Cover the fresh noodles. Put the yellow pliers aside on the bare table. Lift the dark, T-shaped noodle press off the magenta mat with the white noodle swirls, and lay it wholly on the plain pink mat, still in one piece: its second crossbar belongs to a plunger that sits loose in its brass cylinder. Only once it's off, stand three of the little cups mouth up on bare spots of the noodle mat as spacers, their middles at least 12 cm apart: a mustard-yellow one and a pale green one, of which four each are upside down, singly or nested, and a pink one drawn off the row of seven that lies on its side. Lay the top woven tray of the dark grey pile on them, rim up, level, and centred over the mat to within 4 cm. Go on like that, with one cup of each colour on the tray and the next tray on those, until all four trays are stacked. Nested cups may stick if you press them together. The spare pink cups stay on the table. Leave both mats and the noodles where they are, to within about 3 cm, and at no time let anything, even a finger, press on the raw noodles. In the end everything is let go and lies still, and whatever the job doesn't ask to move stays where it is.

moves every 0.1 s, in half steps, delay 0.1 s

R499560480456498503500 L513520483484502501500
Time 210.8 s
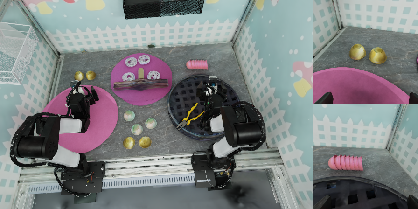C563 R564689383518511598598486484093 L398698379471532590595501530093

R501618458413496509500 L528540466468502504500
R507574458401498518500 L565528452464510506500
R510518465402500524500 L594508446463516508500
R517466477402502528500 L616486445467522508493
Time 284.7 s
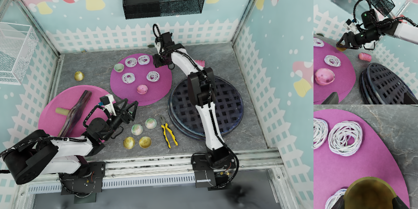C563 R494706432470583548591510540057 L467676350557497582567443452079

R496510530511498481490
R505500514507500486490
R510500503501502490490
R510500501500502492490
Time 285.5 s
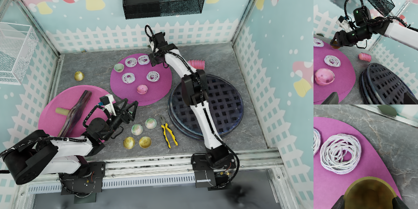C563 R493707436476582552591500541057 L467676350557497582567443452079

hold
hold
hold
hold
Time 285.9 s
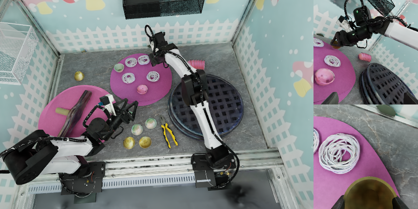C563 R493707436477582552591499541057 L467676350557497582567443452079

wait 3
R498512500500496504490
R498524498498494508490
R498530498498494508490
R498528496498496506490
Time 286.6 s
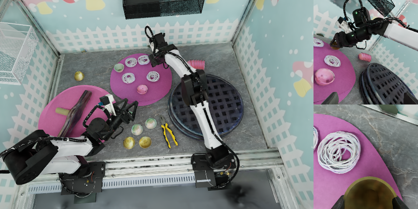C563 R493711435476583550590500543057 L467676350557497582567443452079

R498516502502498506490
R498512502
R498506502
hold
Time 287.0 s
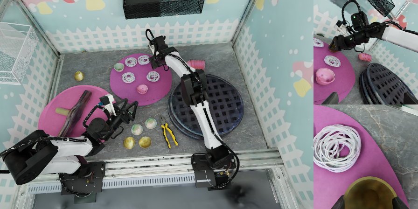C563 R493713436475582552590501543057 L467676350557497582567443452079

R500502494498498502514
R500502492496498502508
R500502492496498502519
R502500494496498502512
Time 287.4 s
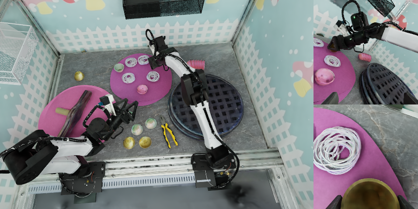C563 R493713436474582551590501543070 L467676350557497582567443452079

R505502490496500500508
R507504488494500500500
R505480490
R502448494502500500500
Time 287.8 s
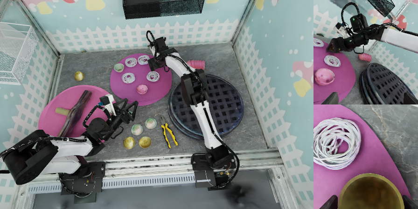C563 R494716434475584548590502543078 L467676350557497582567443452079

R518408493508502502500 L498526502492498507500
R535372492514506505500 L494552504483496517500
R576362475512510503500 L503576508470494534500
R609366461512516503500 L513592511459494546500
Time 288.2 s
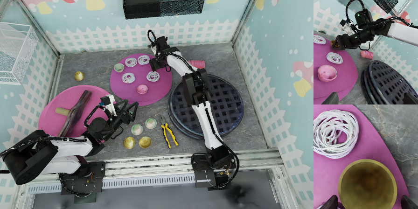C563 R499709430476585547591502542078 L467681351556506582571445456079

R631394448508518500493 L545578521452494559492
R638416446506520498493 L566566528446496569492
R633426448508520498492 L580562533437496582487
R628430446508518498500 L576580531428494596492
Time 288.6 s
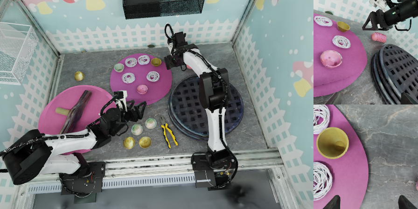C563 R523698419483587547595502531070 L480684356552536578583456465068

R624432436510518499494 L574588531424494599489
R621434429510518499500 L569584526424494599492
R615446417508516498494 L564566528435492586490
R612456411506514498500 L562550530445492575494
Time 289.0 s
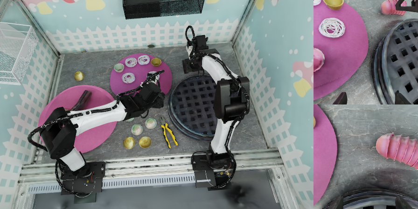C563 R545692406490587548598500519063 L502689367530574560595482474055

R608466404504514498494 L547538523463492554495
R608470400504514498500 L537530522474494538500
R606472400504514498494 L500530502482494529500
R606472400504514498500 L484524493489494521500
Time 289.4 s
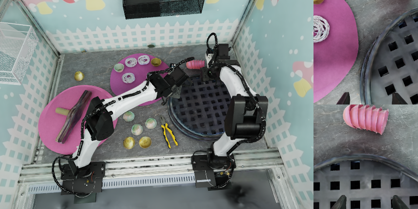C563 R565689389497587549600500507055 L516690374518584551597494476051

R604482400504516498495 L471524484491494517500
R602492398502516498500 L480516493495494512500
R595510394500518500500 L488512497498494508500
R591520391500518500500 L490510499500494506500
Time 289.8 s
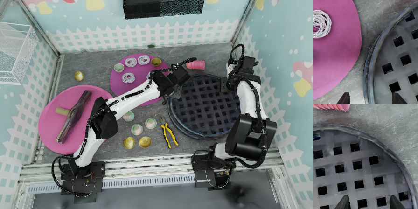C563 R585688371504587550600499492051 L513692372513587547597499476051

R576526401500518500500 L494510502500496504500
R566524410500518500500 L498510502
R544514439500512500500 L500508502
R531506458502508500500 L500506502
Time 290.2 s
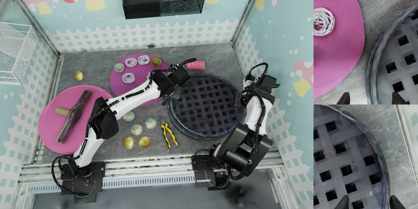C563 R597694356510588546598500479051 L512693372510588547598500478051

R513498481
R502494492 L502496500
R496490502 L502496500
R496488504 L502496500
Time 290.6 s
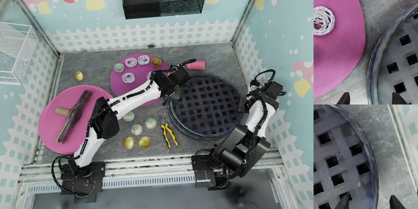C563 R600695352511588546597500476051 L512693372510588547598501478051

R496490504
R496490502
R496490502
R498494502
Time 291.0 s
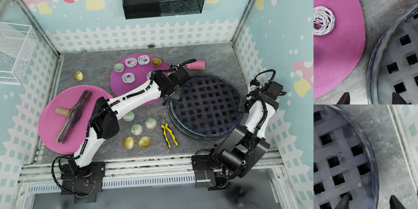C563 R600694352512587547597500477051 L512693372510588547598501478051

hold
hold
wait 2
R511508513502498496500 L514512503502498496500
R522516525506496494500 L526526506504494494500
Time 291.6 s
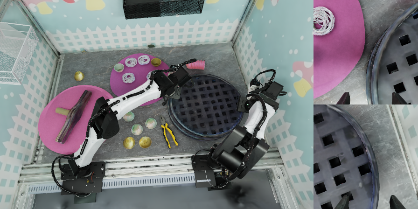C563 R600694352512587548597500477051 L512693372510588547598501478051

R525538524504496496500 L526546502502494496500
R521558519500498498500 L520568499
R515554509 L508568498498496504500
R511542509502500498500 L496562500498498506500
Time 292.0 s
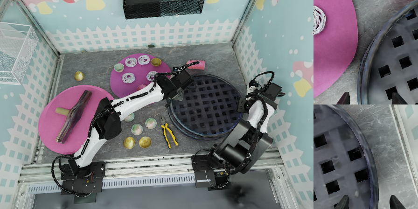C563 R601702354510588547598500479051 L516698372512587549598498480051

R512526507 L492552502498498506500
R510520507502500498500 L488546499498498506500
R508514504 L490536499498498506500
R506510504 L490530499498498506500
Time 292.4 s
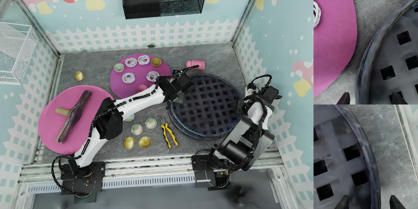C563 R602704354510588547598500479051 L516702372511587548598499480051

R506508504 L490526499
R504508502 L490526499
R504508502500500500485 L490526499498498506485
R504508502500500500485 L490526499498498506485
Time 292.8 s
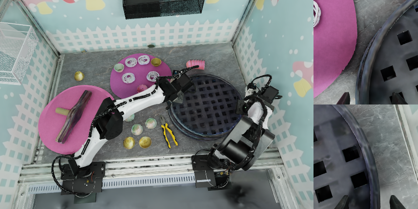C563 R602705354510587547598500479047 L516702372511587549598499480047

R504506502500500500478 L490524497498498506478
R504504502500500500485 L492520498498498504485
R504502502500502500479 L496510500498500502479
R500502500500500500487 L498500502500500500486
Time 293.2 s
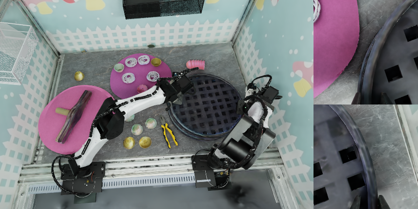C563 R603705355511587548598499479018 L515705372508587548598502481018

R492504496498500504492 L500500498498500500492
R491508491494500506492 L496502494496502502492
R491494491496500506492 L496488496496502502492
R492480494496500504490 L498476496
